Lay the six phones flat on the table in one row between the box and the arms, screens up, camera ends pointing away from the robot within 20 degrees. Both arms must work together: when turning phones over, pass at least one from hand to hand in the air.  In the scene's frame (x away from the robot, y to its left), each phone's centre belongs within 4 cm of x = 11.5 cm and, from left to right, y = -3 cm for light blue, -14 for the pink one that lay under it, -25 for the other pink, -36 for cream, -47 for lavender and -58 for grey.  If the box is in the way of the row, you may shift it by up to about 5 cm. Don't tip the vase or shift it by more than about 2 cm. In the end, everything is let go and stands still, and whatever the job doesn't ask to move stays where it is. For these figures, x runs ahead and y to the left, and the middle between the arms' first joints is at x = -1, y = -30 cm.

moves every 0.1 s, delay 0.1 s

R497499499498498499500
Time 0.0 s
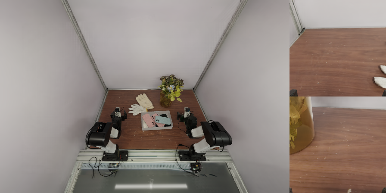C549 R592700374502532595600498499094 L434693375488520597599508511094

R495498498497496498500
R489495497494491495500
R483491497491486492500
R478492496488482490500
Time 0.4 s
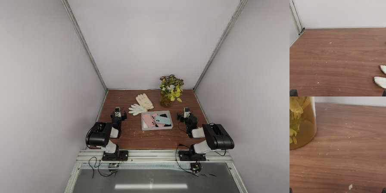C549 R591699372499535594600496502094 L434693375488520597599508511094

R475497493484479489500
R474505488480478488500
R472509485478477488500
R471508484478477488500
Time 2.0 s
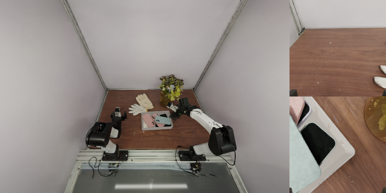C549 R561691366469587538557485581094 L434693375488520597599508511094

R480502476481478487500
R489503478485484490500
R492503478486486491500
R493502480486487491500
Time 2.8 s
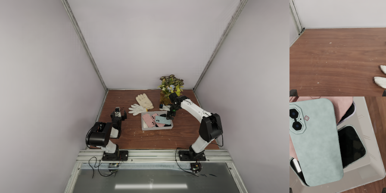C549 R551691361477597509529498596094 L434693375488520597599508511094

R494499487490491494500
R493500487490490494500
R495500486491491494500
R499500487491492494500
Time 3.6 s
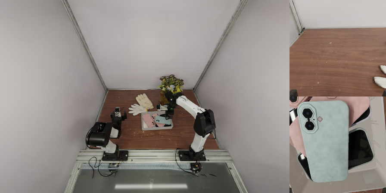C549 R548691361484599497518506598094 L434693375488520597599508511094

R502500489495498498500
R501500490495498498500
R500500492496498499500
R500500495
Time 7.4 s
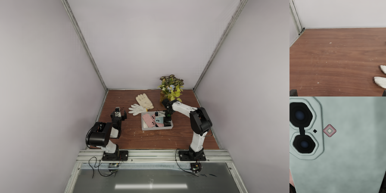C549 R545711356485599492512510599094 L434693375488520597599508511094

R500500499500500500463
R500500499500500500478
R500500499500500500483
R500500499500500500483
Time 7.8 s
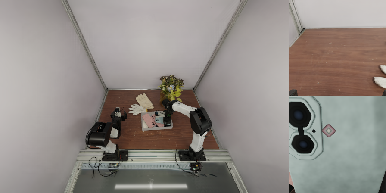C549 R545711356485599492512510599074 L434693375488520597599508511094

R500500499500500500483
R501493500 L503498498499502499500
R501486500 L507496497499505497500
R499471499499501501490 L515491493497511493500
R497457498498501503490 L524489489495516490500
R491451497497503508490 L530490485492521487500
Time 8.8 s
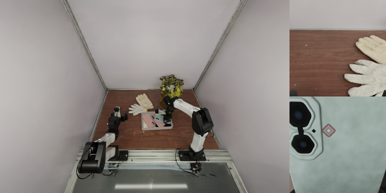C549 R543701354475596485515519597074 L444685370514524596599494487094

R471462490491508528490 L540491483488527483500
R470462489491508529490 L540488482488527483500
R469463488491508530490 L540486481489528483500
R469462489491508531490 L540483480490527482500
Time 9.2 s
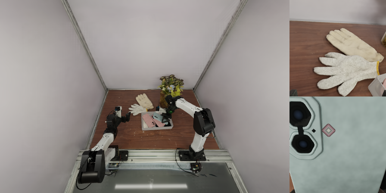C549 R537695351454586478518533593074 L454682365540529587591477466094

R468461492492509531490 L539482479490527482500
R467460494492509532490 L539481478491527482500
R467460494493509532490 L539479478492527483500
R466460495493509533490 L539479478492527483500
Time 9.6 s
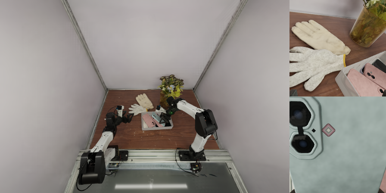C549 R530691346433570474517549586074 L464679360563528572576460449094

R466459496493509534490 L538480477492527483500
R465458497494508534490 L539478477493527483500
R465456499495508535490 L538477477493527482500
R464453498497507535490 L537473478495527482500
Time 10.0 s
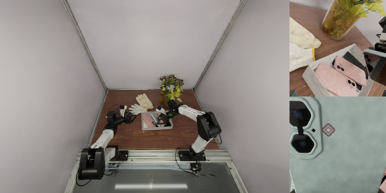C549 R523689343416549476516563576074 L474676355582523553556443439094

R464450499498506536490 L535470479496527482500
R465447502499506536490 L534469480498526483500
R466444503501505536490 L531469481499524484500
R472446502504503531490 L522472485501518488500
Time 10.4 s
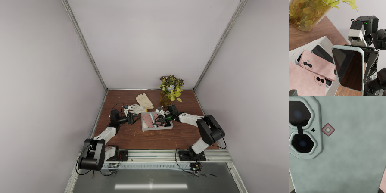C549 R516687341406529482511574566074 L485673349594512531530430436094

R476449499504502528490 L519475489503514491500
R479455496504501525490 L518479491503511493500
R484458496506501522490 L517484494503509495500
R489460498509500518490 L515486497503506496500
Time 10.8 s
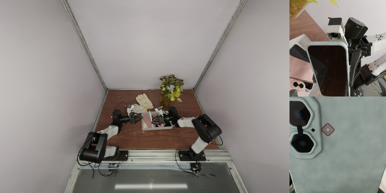C549 R511683340402514486502579561074 L491670346598504518516426434094

R493461502512501514490 L512486500504503497500
R495465505513501511490 L512488502504502498500
R496472504512501509490 L510490504503500498500
R496476503511501508490 L510491506
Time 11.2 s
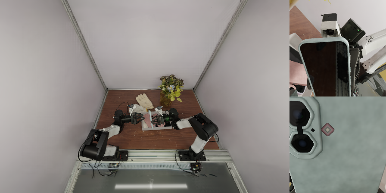C549 R510679340401506486496579561074 L495668344599502514511426433094

R496478503511501507490 L510492506
R497482503510501506490 L509492506
R497485504508501504490 L506491506503499499500
R498488504506501503490 L504492505
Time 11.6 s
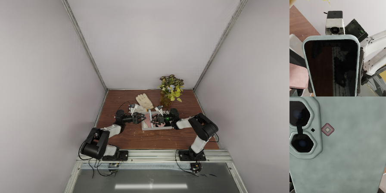C549 R509676340401503486493576564074 L498668345599502514511426433094

R498491503505501502490 L502492504
R499494502504501502490 L502493503
R500496501 L502493503
R500497501 L502493503
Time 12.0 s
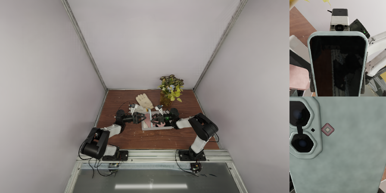C549 R509674340401501486491574567074 L498668345599502515511426433094

L502493503
L501496502
L501498501
hold
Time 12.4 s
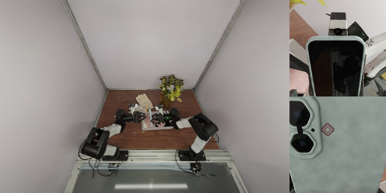C549 R508674340401501486491573568074 L498666346599501515511428431094

hold
hold
L506502502499501500500
L512505504
L516505504
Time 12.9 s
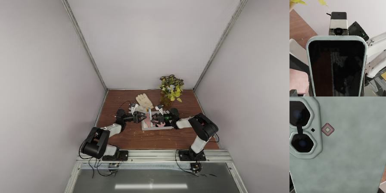C549 R509673340401501486491572568074 L499667346599501514510428432094

L516502504
L510499503
L508497504
L507499504
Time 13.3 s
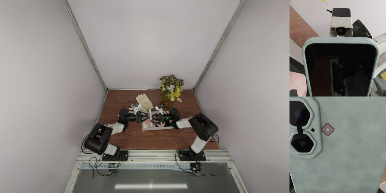C549 R509673340401501486491572568074 L504668347599501512509427432094

L506500502
L506500502
L506500502
L507500503
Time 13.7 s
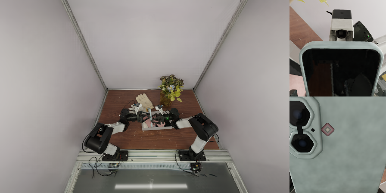C549 R509673340401501486491572568074 L507668347599501513510427432094

L507500503
L505500502
L502499501
hold
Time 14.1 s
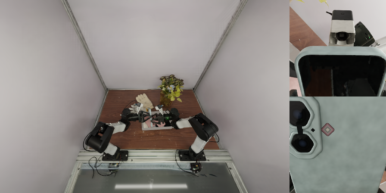C549 R509673340401501486491572568074 L509668348599501513510427432094

hold
hold
hold
L500500500500500500462
L500500500500500500462
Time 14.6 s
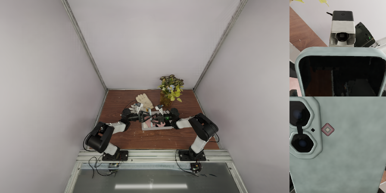C549 R509673340401501486491572568074 L509668348599501514510427432086

L500500500500500500479
L500500500500500500483
L500500500500500500483
L500500500500500500483
R500500500499500500521
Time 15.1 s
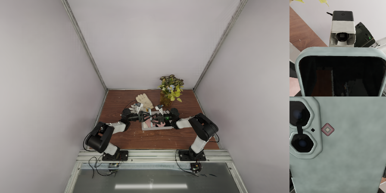C549 R509673340401501486491572568074 L509668348599501514510427432074

R500500500499500499521
R500501500499500499518
R500504499
R501509499497500498500
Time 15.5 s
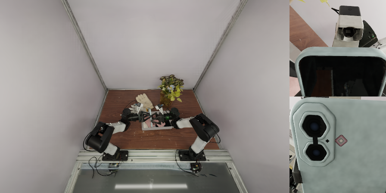C549 R508671341401500486490571570094 L509668348599502514510427433074

R500509499497500498500
R506508500497500498500 L494499499
R511508501497500498500 L488499498
R520508503498500496500 L478501494499499504490
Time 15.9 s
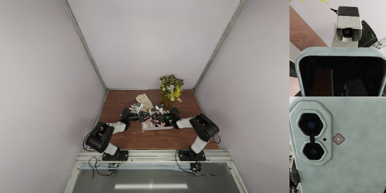C549 R509672341401500487491572569094 L509668348599502514511427433074

R527507503498501493500 L469503490497498508490
R526507503499501487500 L465507482494498514490
R521509500498501481500 L466514478491498518490
R515514499496501476500 L468525475486497522490
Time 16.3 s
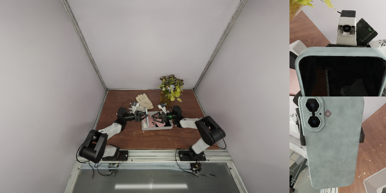C549 R515671343401507490498571570094 L499666348598508520520428434074

R515522499494502473500 L469528476484497524490
R517530499491504470500 L468527476483496525490
R519531498491505468500 L467527475483495525490
R520528496492505468500 L465527473483495525490
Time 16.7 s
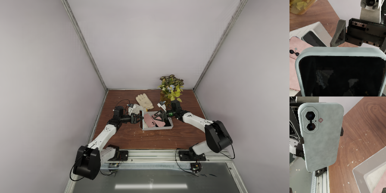C549 R518673346406532493519569570094 L488671343590535525543428446074

R520524497493504469500 L465525470483495525490
R519523497494504470500 L465523470483495525490
R518523498494504470500 L465520470484495524490
R516526496493505469500 L465518470484494524490
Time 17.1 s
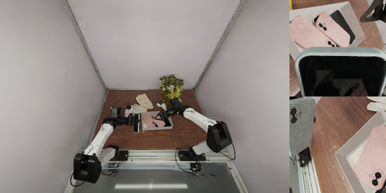C549 R522675348416554498539562568094 L479676339578557526562434458074

R515526497493505469500 L465517470485494524490
R516524498494505470500 L466517471485494523490
R516523500494506470500 L465517472485494523490
R517522501494506470500 L466520473484493523490
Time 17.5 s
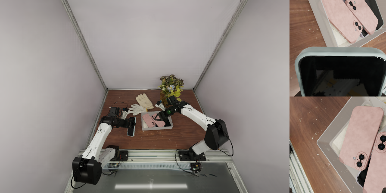C549 R525679348434575499557550565094 L469681334560577523579447470074

R517522500494507470500 L467522474484493523490
R518521500494508470496 L468524475484492524490
R519521499494508470500 L468524475484491524490
R519520500495508470500 L468524475484490524490
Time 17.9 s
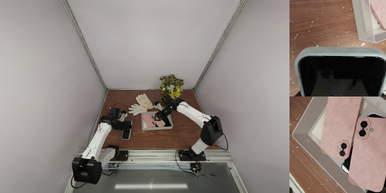C549 R527683350457590501571534562092 L460687329538591518592465481074

R519519500495508470500 L467525474484489524490
R520518500495509470500 L467528474483489523490
R521516501495509471500 L467531472482489523490
R521514500496509476500 L472536472484490519490
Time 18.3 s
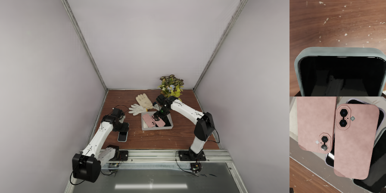C549 R530687352482598501580514559091 L452693327516598511598485491074

R520511499496508481500 L477536475486492515490
R518508498496507487500 L484528479490494511490
R512506497496505491500 L489524485493496507490
R508506496496503494500 L493521488495497504490
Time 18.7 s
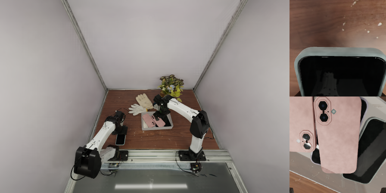C549 R533689353496600501584503554091 L446702323503600503600498498074

R506506496496503495500 L495521487495498503490
R505506496496503496500 L495520486494498502490
R504506497497503496500 L496517486494498502490
R503505497497502497500 L496514486494498502490
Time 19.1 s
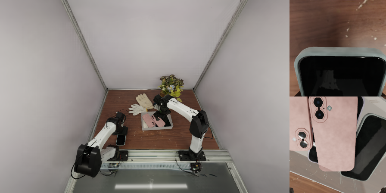C549 R534689353499600500585501553091 L446707324501600504600499499074

R502503498 L496513485494498502490
L496513485494499502490
L496515484493499502490
L496513483493499502490
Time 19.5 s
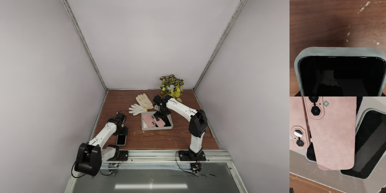C549 R535690352501600498586500552091 L446710324501600505600499499074

L496510483493499502490
L496507483494499502490
L496506483493499502490
L495506482493499502490
